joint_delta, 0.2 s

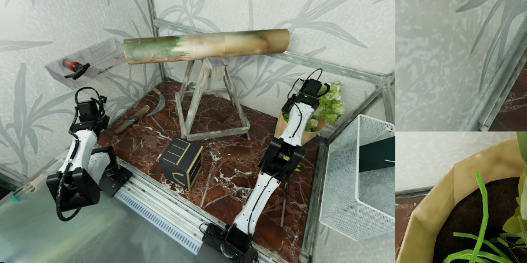R joints -3 143 149 -54 -2 7, 628 -329 190, 67 1 -75, -12 -98 -12, 3. L joints 45 28 21 -25 -15 31, 144 497 150, 42 73 -53, 50 -68 -54, 22. Camera -117 -236 782, 54 32 -78, 51 -86 0

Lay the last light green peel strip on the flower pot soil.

R500500500500500500501
